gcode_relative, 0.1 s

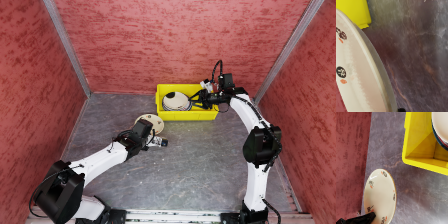R 493 -83 229, 22 84 -50, 17 -53 -83, 41. L 346 141 134, 70 -12 -71, -70 12 -71, 6. Camera -114 56 883, 63 -2 -78, 2 -100 4

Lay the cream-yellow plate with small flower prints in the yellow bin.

T1 G91 G1 X0.0 Y0.0 Z0.0 A0.0 B0.0 C0.0 S42.4
T2 G91 G1 X8.3 Y-12.6 Z-0.2 A0.0 B-1.2 C-3.4 S0.0
